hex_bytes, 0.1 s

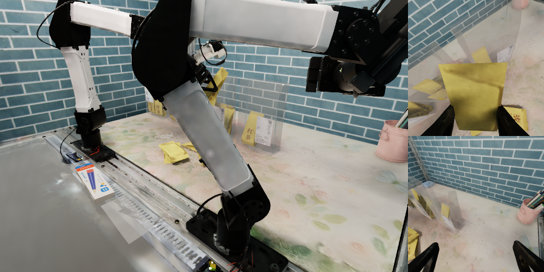R 284 89 528, 22 27 94, 97 2 -23, 92. L 22 141 751, 70 59 40, 29 28 -92, 52. Camera 377, 0 39 92, 100 0 0

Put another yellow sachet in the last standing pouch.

8008008008008008000068CE80D8418468C2792947
